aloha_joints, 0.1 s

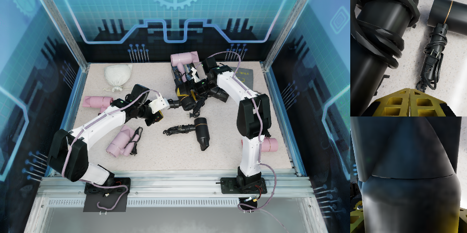R joints 18 118 99 -53 -52 13, 385 -37 167, -6 81 -59, 22 -56 -80, 65. L joints -30 84 59 -30 22 28, 290 69 143, 27 -57 -78, -91 -42 -1, 0. Camera -172 -1 943, 50 0 -87, 0 -100 0
[-0.519, 1.466, 1.027, -0.532, 0.376, 0.489, 0.00, 0.320, 2.054, 1.730, -0.919, -0.900, 0.226, 0.69]

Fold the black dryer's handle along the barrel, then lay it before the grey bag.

[-0.428, 1.592, 1.164, -0.576, 0.434, 0.590, 0.00, 0.323, 2.054, 1.725, -0.918, -0.904, 0.217, 0.26]
